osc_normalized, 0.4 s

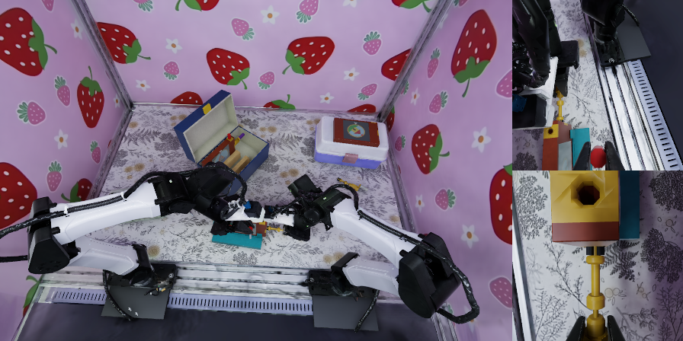R 141 -133 82, 4 39 -92, 99 -12 -1, 18. L 86 -19 215, -15 -72 -68, -98 21 0, 11. Camera -194 -42 911, 56 1 -83, 4 -100 1

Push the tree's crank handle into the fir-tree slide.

[0.018, 0.040, -0.001, 0.005, -0.005, -0.004, 1.00, 0.000, 0.000, 0.000, 0.000, 0.000, 0.000, 1.00]
